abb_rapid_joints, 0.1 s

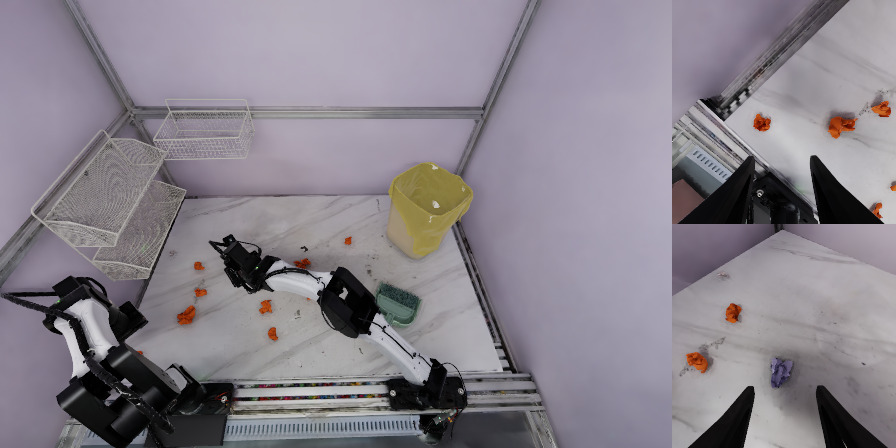R joints 59 144 120 -21 13 14, 365 235 72, 55 47 -69, 64 -77 -1, 60. L joints 50 66 50 -62 -1 1, 141 470 120, 13 15 -98, 74 -67 0, 52. Camera -130 -48 897, 63 -3 -78, -3 -100 2
T_ROB_R: MoveAbsJ [58.7,143.9,119.7,-21.4,12.9,14.2], vmax, fine, tool0;
T_ROB_R: g_MoveTo 60.3;
T_ROB_L: MoveAbsJ [49.7,66.3,49.7,-62.0,-0.5,0.8], vmax, fine, tool0;
T_ROB_L: g_MoveTo 51.7;

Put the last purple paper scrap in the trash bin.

T_ROB_R: MoveAbsJ [59.0,146.1,120.0,-17.7,13.5,14.0], vmax, fine, tool0;
T_ROB_R: g_MoveTo 60.4;
T_ROB_L: g_MoveTo 52.1;
